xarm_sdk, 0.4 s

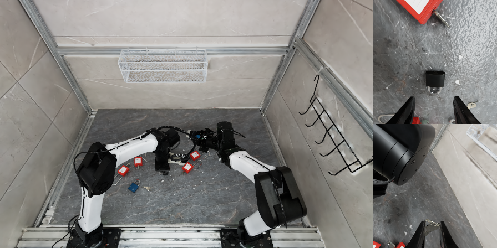R 385 -89 199, 53 79 -32, 79 -32 51, 16. L 298 44 61, 0 0 -100, -100 -3 0, 52. Camera -120 -65 880, 65 0 -76, 0 -100 0
right.set_servo_cartesian([384.6, -88.6, 199.0, 121.8, -52.8, 119.9])
right.set_gripper_position(140)
left.set_servo_cartesian([297.8, 44.4, 61.3, 179.9, -0.2, -88.2])
left.set_gripper_position(460)

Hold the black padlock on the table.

right.set_servo_cartesian([394.9, -90.7, 251.5, 101.1, -56.9, 135.4])
right.set_gripper_position(7)
left.set_servo_cartesian([294.9, 44.4, 61.3, 179.6, 0.1, -89.1])
left.set_gripper_position(464)
